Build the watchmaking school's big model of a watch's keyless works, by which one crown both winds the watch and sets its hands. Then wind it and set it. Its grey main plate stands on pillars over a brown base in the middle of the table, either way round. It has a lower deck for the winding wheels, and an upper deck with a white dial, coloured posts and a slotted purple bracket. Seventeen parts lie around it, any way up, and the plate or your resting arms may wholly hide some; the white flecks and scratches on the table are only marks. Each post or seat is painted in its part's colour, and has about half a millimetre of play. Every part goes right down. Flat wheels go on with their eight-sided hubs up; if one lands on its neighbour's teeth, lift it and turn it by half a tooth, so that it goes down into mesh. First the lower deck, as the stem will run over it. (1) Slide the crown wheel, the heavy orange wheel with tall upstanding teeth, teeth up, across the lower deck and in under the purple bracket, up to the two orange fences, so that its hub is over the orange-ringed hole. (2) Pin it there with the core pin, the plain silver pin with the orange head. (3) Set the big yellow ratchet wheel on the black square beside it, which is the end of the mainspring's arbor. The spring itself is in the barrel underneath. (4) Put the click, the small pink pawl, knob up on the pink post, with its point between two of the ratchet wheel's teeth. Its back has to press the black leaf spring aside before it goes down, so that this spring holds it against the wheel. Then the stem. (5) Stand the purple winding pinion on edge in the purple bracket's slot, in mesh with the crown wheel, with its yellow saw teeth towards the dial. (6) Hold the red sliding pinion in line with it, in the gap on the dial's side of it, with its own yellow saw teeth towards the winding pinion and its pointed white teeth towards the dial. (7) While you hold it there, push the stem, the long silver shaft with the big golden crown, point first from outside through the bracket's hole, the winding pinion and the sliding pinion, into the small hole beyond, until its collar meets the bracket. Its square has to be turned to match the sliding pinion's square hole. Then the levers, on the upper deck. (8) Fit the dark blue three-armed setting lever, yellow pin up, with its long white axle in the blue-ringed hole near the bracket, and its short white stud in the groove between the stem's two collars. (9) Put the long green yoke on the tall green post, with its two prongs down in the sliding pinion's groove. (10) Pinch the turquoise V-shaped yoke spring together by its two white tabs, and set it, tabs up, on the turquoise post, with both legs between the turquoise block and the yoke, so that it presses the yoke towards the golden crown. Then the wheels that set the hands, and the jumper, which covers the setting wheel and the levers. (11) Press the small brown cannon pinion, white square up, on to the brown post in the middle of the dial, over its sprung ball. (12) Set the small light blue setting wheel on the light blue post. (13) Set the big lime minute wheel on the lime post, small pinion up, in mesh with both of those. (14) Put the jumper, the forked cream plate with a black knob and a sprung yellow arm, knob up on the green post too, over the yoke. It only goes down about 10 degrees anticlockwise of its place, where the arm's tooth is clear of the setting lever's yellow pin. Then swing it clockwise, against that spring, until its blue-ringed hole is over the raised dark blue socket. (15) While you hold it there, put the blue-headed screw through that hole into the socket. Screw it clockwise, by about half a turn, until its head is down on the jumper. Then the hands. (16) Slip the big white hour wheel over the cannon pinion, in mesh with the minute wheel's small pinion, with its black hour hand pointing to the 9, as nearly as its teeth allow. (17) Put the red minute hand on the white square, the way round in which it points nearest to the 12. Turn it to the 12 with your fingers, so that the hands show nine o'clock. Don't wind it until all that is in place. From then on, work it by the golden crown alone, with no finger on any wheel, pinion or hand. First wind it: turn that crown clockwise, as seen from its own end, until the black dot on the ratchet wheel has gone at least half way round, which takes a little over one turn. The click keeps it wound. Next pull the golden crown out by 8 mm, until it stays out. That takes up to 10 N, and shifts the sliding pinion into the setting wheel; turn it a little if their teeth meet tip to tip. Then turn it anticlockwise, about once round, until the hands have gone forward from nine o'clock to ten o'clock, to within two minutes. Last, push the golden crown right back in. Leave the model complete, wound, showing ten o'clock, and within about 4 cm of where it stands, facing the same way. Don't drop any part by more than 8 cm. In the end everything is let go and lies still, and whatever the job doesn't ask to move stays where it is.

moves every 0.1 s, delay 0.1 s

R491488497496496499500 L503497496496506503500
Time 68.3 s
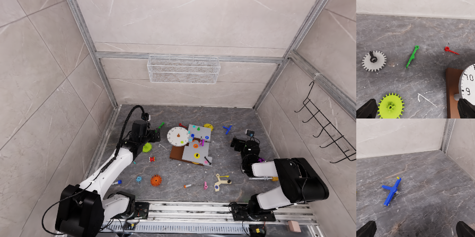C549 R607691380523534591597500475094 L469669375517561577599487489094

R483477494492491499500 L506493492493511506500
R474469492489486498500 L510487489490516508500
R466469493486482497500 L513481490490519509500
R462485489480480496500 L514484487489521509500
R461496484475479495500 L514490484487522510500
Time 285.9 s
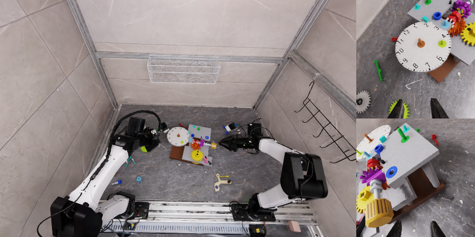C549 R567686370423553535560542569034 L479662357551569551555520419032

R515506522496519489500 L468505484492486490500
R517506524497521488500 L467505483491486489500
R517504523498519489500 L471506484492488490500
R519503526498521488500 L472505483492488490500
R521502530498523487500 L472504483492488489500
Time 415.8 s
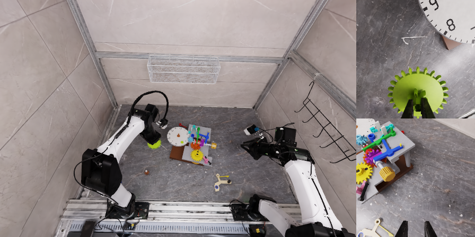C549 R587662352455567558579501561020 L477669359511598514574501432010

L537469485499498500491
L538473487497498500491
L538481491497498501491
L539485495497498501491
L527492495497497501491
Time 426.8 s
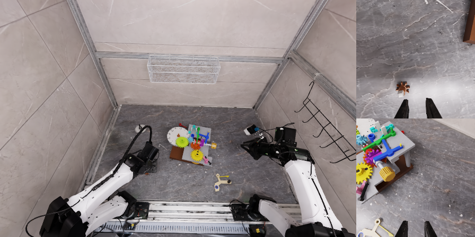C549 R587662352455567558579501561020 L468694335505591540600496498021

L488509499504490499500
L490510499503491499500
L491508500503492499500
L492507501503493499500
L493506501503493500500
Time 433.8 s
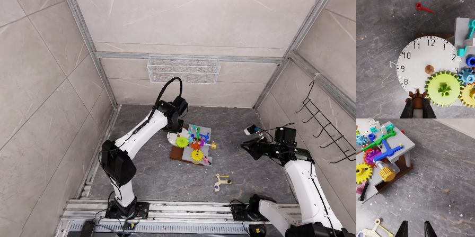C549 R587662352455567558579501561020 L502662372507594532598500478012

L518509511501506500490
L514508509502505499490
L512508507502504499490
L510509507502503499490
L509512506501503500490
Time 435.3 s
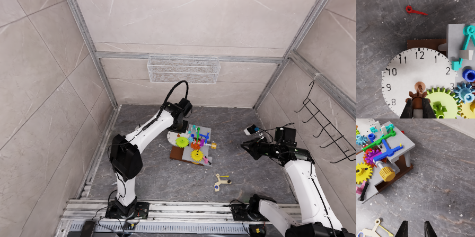C549 R587662352455567558579501561020 L506668375509594533597500474012

L502505500
L501502501
hold
hold
hold
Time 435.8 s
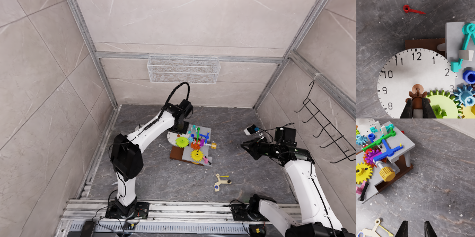C549 R587662352455567558579501561020 L507669375509594533596500473012

hold
L499502498500498500490
L498504497500495500490
L498503497500496500490
L499498499501496499490
L499495501502496499490
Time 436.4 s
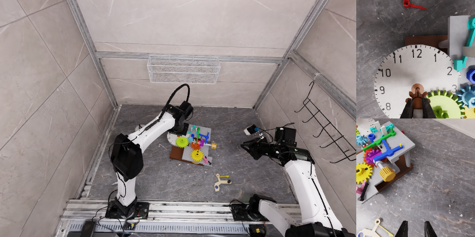C549 R587662352455567558579501561020 L507672374508595531596501474012

L499494501502497499490
L498495501502497499490
L498495500502497499490
L498495500502498500490
L498494500
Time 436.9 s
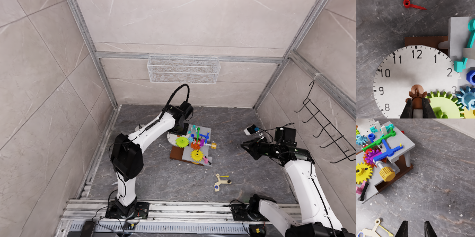C549 R587662352455567558579501561020 L507672375508595531597500476012

L499493500
L499493500
L499494500
L499494500
L500496500
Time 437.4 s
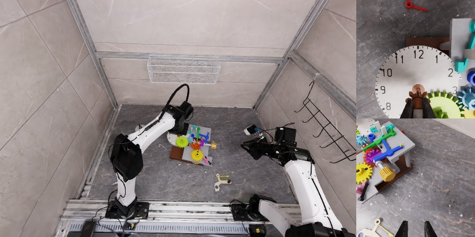C549 R587662352455567558579501561020 L506671375507594533597501476012

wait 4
L500498500500500499490
L500500500
L500501500499500500490
L500502500
L500504500
L500505500
L500506501498500501490
L500506501
L500506500
L500507500
L500507500
L500507500
L500507500
L500506500
L500505500
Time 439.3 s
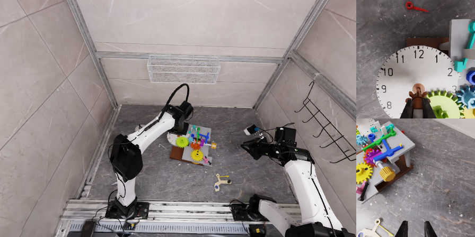C549 R587662352455567558579501561020 L506671375507594532597501476012

L500502500
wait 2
L501505500501500499490
L501509500
L501509500
L500510499
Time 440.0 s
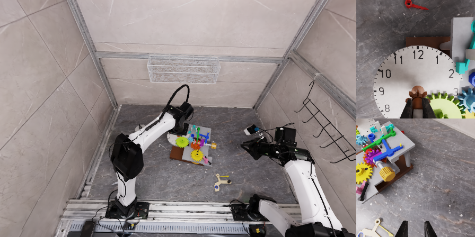C549 R587662352455567558579501561020 L507674375507595532597501476012

L500509500
L500509500
L500509499
L500510499
L500509499
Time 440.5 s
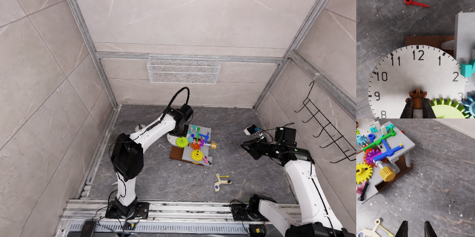C549 R587662352455567558579501561020 L507677375506595531597501476012

L500505499
L500504499
L500504499
L500504499
L500504499
L500504499
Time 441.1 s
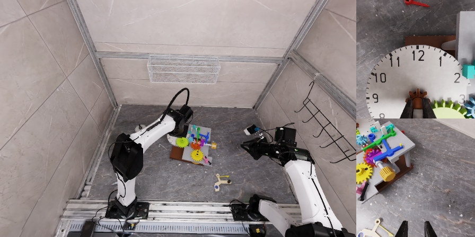C549 R587662352455567558579501561020 L507677375507594533597501476012

L500504499
L500504499
L500504499
L500504499
L500504499
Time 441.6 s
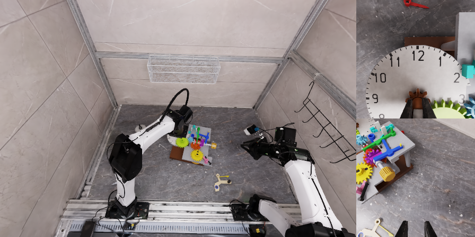C549 R586662351454568558579500562020 L507677375508594533597500476012

L500504499
L500504499
R496512491497497497500 L500503499
R493524482494495494500 L500502499
R491535473491493491500 L500501499
R494530477492495493500
R497531477492495492517 L500501499500500500514
R497534476492495490517 L500501499500500500510
R494541471490493489510 L500501499500500500508
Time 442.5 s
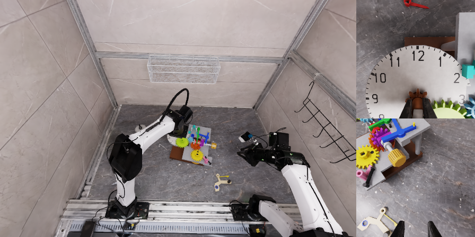C549 R582674342456576547573500568036 L507678375507594533597501477022

R494543468489493488500 L500495500
R497543469489494488500 L500493500
R497543469489494487500 L500490500
R498543470489495487500 L500481500
R498542470489495487500 L500472500
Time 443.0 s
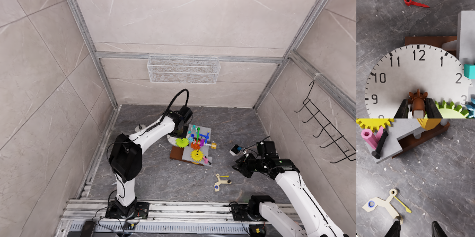C549 R578688332461586534565500576037 L506677374507594533597501477022

R499542471489496488500 L501465500
R501543475491497489500 L490470495503502498500
R501544479492498490500 L479479489504505498500
R503531488495500492500 L479486488504505499500
R503516497499502495500 L474478489509507495500
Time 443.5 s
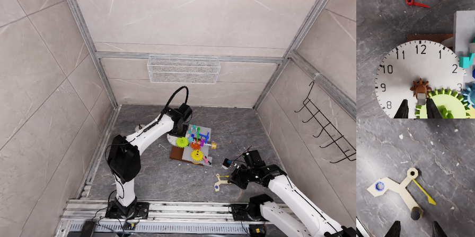C549 R576703321469593519558503582037 L502673371507594532597502474022

R504505503501503497500 L471473492514510493500
R504504501500502497500 L467475489514511492500
R504505498499502497500 L468472491516512492500
R504505497 L470473492517514491500
R503505497 L470476490517515492500
